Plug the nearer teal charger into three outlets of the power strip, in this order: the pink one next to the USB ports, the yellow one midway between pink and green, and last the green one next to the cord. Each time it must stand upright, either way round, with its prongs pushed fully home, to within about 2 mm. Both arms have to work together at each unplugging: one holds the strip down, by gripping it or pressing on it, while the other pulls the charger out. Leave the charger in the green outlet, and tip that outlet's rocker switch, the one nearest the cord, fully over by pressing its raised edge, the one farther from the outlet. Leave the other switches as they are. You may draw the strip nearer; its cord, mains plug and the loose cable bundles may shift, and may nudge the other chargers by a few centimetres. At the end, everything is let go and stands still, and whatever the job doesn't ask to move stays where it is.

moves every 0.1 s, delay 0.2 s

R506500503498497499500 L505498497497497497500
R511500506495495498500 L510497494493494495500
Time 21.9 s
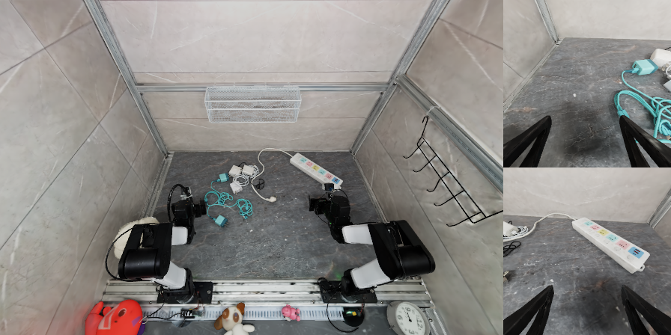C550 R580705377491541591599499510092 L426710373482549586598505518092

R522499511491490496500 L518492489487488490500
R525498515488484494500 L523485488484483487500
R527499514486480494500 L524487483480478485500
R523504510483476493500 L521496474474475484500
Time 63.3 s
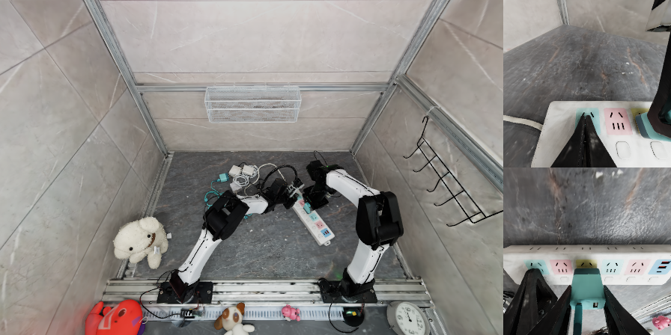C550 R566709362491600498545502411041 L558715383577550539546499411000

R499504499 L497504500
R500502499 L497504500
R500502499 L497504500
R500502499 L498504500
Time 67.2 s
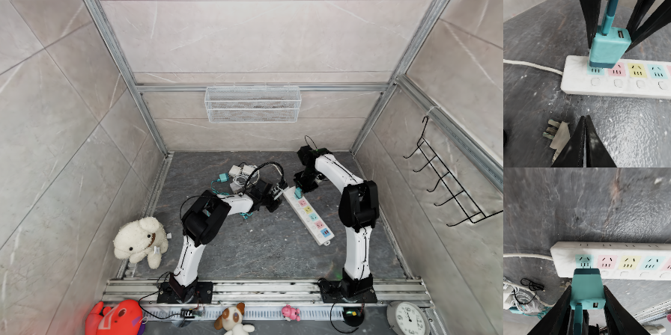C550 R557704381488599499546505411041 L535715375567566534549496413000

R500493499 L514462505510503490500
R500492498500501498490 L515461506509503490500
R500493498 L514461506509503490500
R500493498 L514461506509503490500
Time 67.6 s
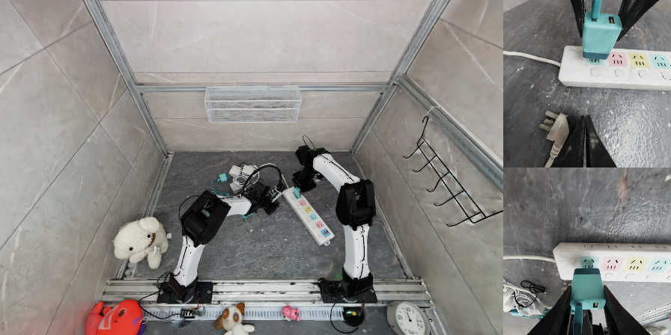C550 R556706382489599499546504411041 L533717374566567534548496413000

R500493498 L514462506509503491500
R500493498 L513463505508503491500
R500493497 L512465504507502492500
R500493498 L510469504506502493500
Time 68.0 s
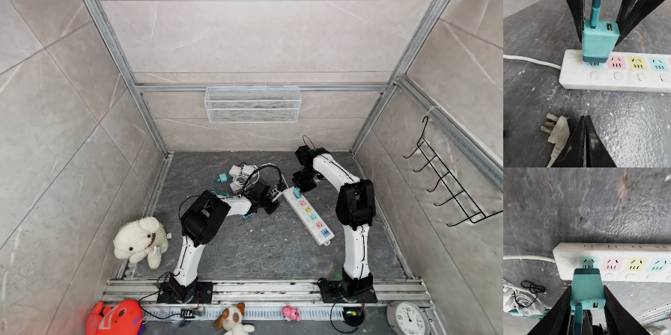C550 R556706382489599499545504411041 L534716374568565534548497412000

R501493498 L507479502504501495500
R501493499 L505492501
R501494500 L502500500
R501495501 L501502500
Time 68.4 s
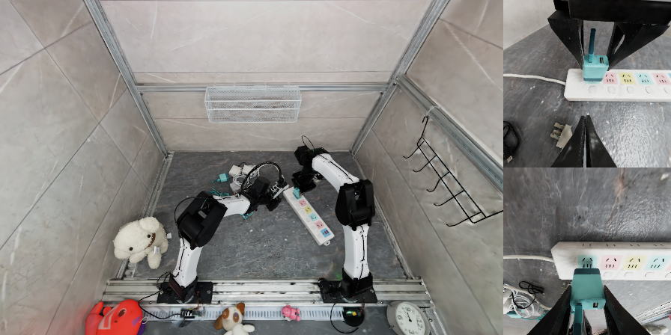C550 R556706382490599498545502411041 L536708375573558537546499411000

R500496502 L501502501
R500496502 L500502501
R500496502 L500502501
R500496501 L500503500
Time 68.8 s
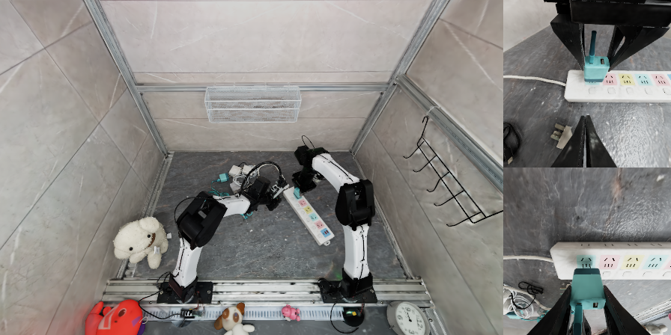C550 R556705381491600497545502411041 L537707376573557537546499411000

R500497501 L500504499
R500497501 L499504500
R500497501 L499504500
R500497501 L499504500
R500497501 L499504499
R500497501 L499504499
R500497501 L499504499
R500497501 L499504500
R500497501 L499504500
R500497501 L499504500
L499504499
L499503500
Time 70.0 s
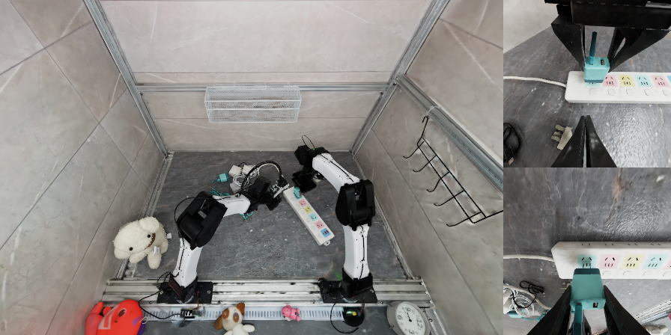C550 R556705381491600498545502411041 L537707376573557537546499411000

L500503500
L500503500
L500503500
hold
hold
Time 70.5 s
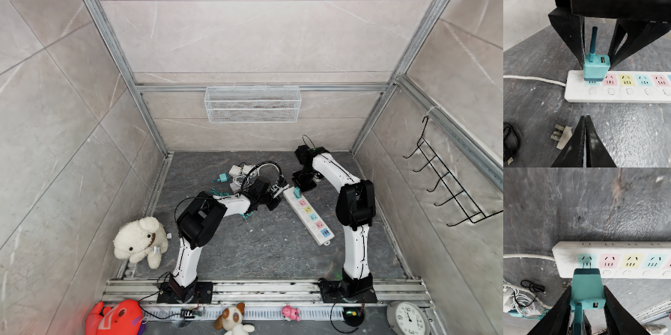C550 R556704381490600498545503411041 L537707376573558537546498411000

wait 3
R500501500
R500502500
R500503500
R501504499498500500490
R501507498
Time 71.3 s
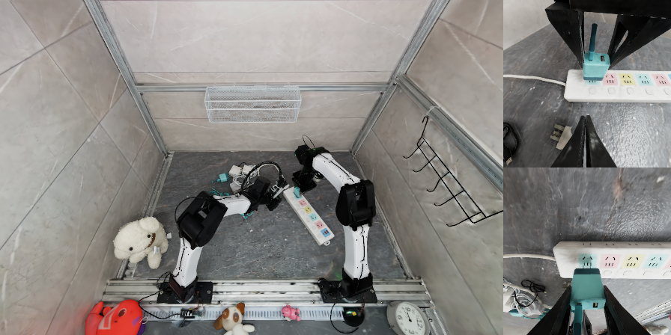C550 R556704382490600499545503411041 L537708376573558537546498411000

R501509498497500499490
R500512497496500499490
R500515497495500499490
R501522496495500499490
R502529496495500499490
R503532494493500498490
R504534491492500497490
R504533490491500497490
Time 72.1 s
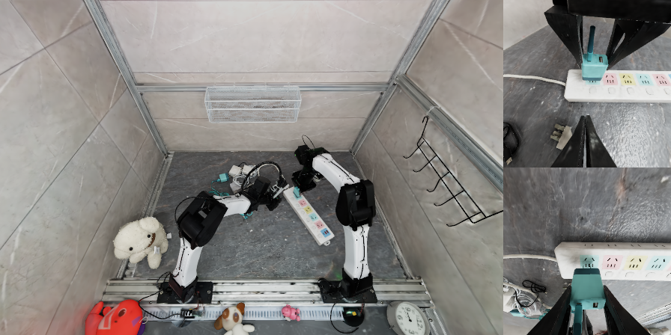C550 R556705382490600499545504411041 L537708376573558537546498411000

R505537488490500496490
R505537488490500496490
R505538488489500496490
R503528492492500498490
R501519497496500499490
R500519496495500499490
R500519496495500499490
R501519496495500499490
R501519496495500499490
R501519496495500499490
R500519496495500499490
R501519496495500499490
R501519496495500499490
R501518496496500499490
R500518496496500499490
R501518496496500499490
R501518496495500499490
R501518496495500499490
R500500499500500500490
R500482502505500501490
R499475502507500502490
R499467502509500503490
R500467502509500503490
R500469501508500502490
R502478495503500501490
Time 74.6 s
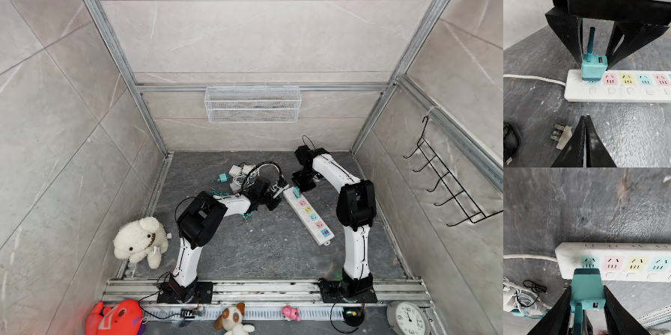C550 R556704383490599502545506411041 L537708376573558537546498411000

R504486489499500500490
R503491490498500500490
R502494492497500499490
R500494496
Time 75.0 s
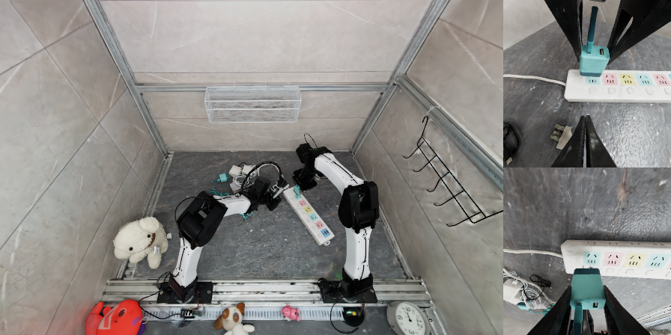C550 R556702383489599504545508411041 L537708376573558537546498411000

R499496500
R499500501498500500490
R500504499496500499490
R500505497496500499490
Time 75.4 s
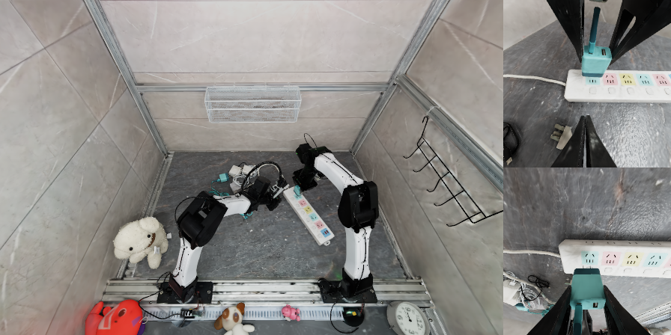C550 R556702382489599503545507411041 L537708376573558537546498411000

R500503497497500499490
R501499497
R501497497
R501497497
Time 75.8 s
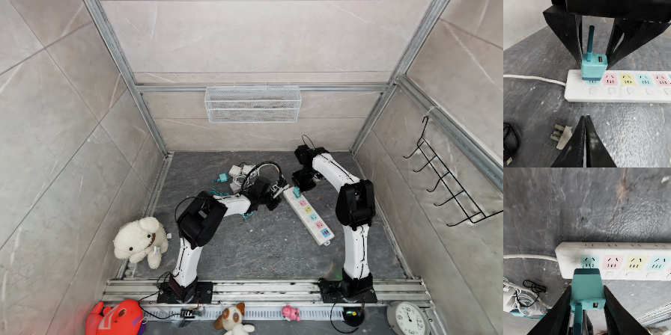C550 R556705382490600500545504411041 L537708376573558537546498411000

R501497497
R501497497
R501497497
R501497497
R501497497
R500497498
R500497499
R500497500
R500497501
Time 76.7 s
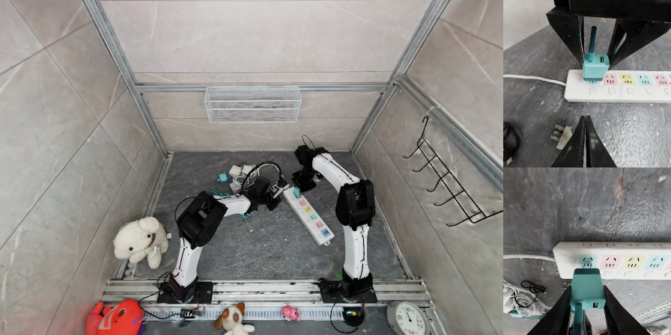C550 R556705382490600498545503411041 L537708376573558537546498411000

R500497502
R500497502
R500498502
hold
